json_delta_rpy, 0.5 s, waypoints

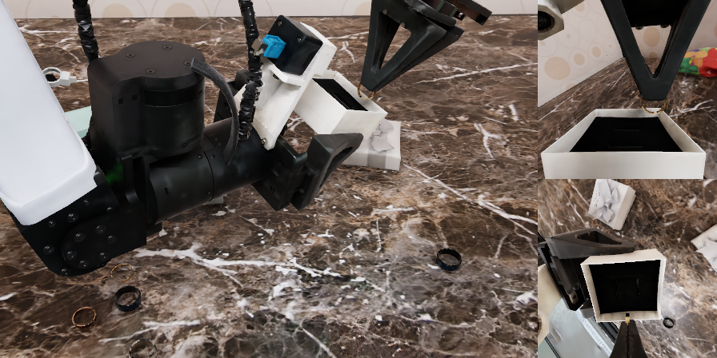R 267 -83 163, -15 48 -87, 56 -68 -47, 2. L 274 -41 112, 63 -76 -12, -77 -60 -22, 68. Camera -146 9 397, 76 0 -65, 0 -100 -1

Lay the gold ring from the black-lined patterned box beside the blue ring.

{"right": {"position": {"x": -94.2, "y": -43.1, "z": -88.0}, "rotation": {"roll": 4.5, "pitch": 0.8, "yaw": -8.7}, "grip": 0.00}, "left": {"rotation": {"roll": 0.1, "pitch": 0.0, "yaw": 0.1}, "grip": 0.68}}
